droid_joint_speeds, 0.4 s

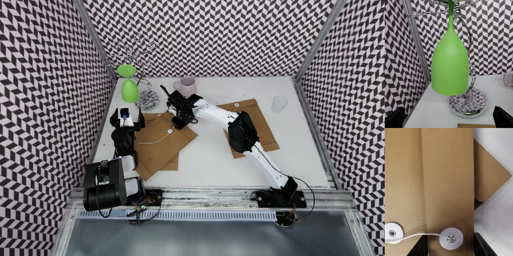R joints 50 148 135 -57 -2 6, 366 144 35, 19 28 -94, 71 -70 -7, 47. L joints 11 67 7 65 3 9, 332 360 197, 99 14 7, 15 -98 -16, 94. Camera -197 48 895, 53 3 -85, 2 -100 -2

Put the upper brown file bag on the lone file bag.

[0.00, 0.01, -0.02, -0.03, -0.01, 0.00, 0.95, 0.00, 0.00, 0.00, 0.00, 0.00, 0.00, 0.00]
